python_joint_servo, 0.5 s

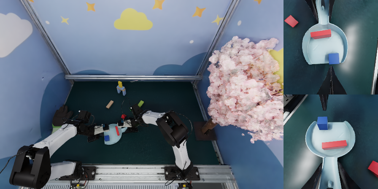R joints 40 116 69 -19 -40 -57, 259 50 29, -18 68 -71, 97 25 -1, 32. L joints -7 76 38 -42 28 68, 208 197 59, 9 -48 -87, -98 -20 1, 0. Camera -87 -57 894, 61 -1 -79, 0 -100 1
right.servo_j([0.693, 2.026, 1.211, -0.331, -0.696, -0.994])
right.gripper.move(0.032)
left.servo_j([-0.129, 1.326, 0.655, -0.728, 0.495, 1.189])
left.gripper.move(0.000)

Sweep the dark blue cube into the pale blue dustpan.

right.servo_j([0.655, 1.936, 1.094, -0.209, -0.753, -0.906])
right.gripper.move(0.000)
left.servo_j([0.137, 1.513, 0.863, -0.954, 0.503, 1.620])
